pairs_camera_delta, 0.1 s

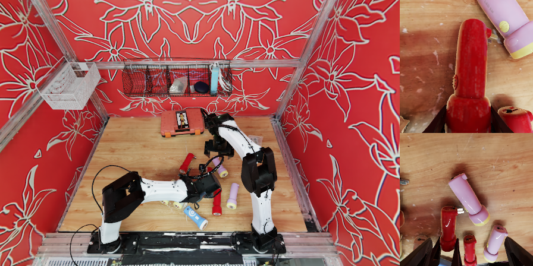R 93 115 886, 5 65 76, 99 7 -13, 91. L 27 269 890, 23 14 96, 97 -1 -23, 46. Camera 882, -1 -64 -77

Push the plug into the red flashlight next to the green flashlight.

R: position x=+0 y=+0 z=+0 grip=-1 | L: position x=+9 y=-34 z=-35 rotation rx=+2.0 ry=+1.2 rz=-1.1 grip=-18
